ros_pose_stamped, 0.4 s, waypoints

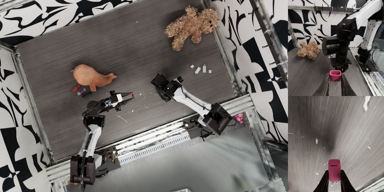R 220 -148 58, 3 13 -99, -95 -30 -7, 19. L 249 13 242, -2 -100 -2, -100 2 4, 19. Camera 172 -28 1389, 5 -1 -100, -34 -94 0
right_pose: {position: {x: 0.2204, y: -0.1478, z: 0.0583}, orientation: {x: -0.807, y: 0.587, z: 0.028, w: 0.062}}
right_gripper: {position: 0.0187}
left_pose: {position: {x: 0.2491, y: 0.0128, z: 0.2420}, orientation: {x: 0.512, y: -0.498, z: 0.480, w: 0.510}}
left_gripper: {position: 0.0190}

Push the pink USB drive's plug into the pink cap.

right_pose: {position: {x: 0.2497, y: -0.1000, z: 0.1087}, orientation: {x: -0.897, y: 0.375, z: 0.026, w: 0.232}}
right_gripper: {position: 0.0120}
left_pose: {position: {x: 0.2546, y: 0.0072, z: 0.2455}, orientation: {x: 0.506, y: -0.499, z: 0.491, w: 0.503}}
left_gripper: {position: 0.0128}
